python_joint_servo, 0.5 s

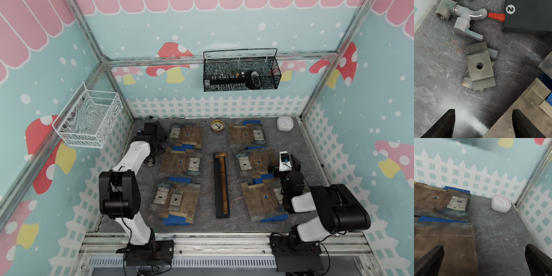R joints 3 89 9 72 8 -13, 358 -313 127, 99 -10 -13, -7 -97 25, 93. L joints -2 103 79 -45 -14 -33, 416 332 112, 35 23 -91, 56 -83 1, 66. Camera -94 45 906, 61 0 -80, -3 -100 -2
right.servo_j([0.047, 1.551, 0.162, 1.263, 0.141, -0.225])
right.gripper.move(0.093)
left.servo_j([-0.040, 1.805, 1.383, -0.780, -0.238, -0.576])
left.gripper.move(0.066)

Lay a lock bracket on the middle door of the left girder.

left.servo_j([0.006, 1.985, 1.564, -0.833, -0.285, -0.705])
left.gripper.move(0.067)
